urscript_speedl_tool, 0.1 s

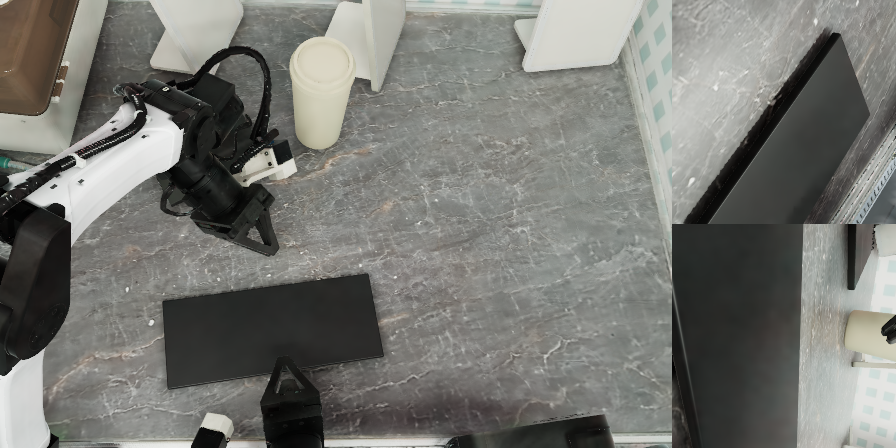R -6 789 115, -14 44 89, -8 -90 44, 44. L -36 768 281, 58 72 -38, 62 -70 -37, 0. Camera 851, 6 92 38, 100 -7 0

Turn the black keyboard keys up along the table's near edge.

speedl(in_tool([0.003, -0.015, 0.009, 0.00, 0.00, 0.00]), a=5) # right
rq_move(135) # right
speedl(in_tool([-0.001, -0.017, 0.017, 0.00, 0.00, 0.00]), a=5) # left
rq_move(255) # left
